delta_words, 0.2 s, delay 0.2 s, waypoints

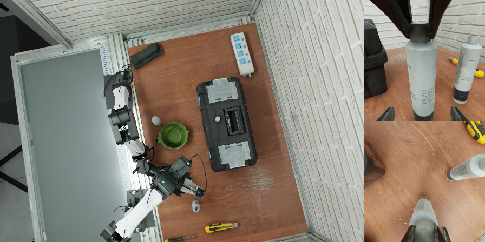R 17 1150 -121, 43 88 -20, -42 0 -91, 20. L -24 1234 -109, 95 0 -32, -32 1 -95, 61. Camera 1332, -1 99 13, 100 1 0

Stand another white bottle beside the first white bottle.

R left 1 down 15 away 1 tipaway 0 close 20 L right 0 tipaway 0 close 1
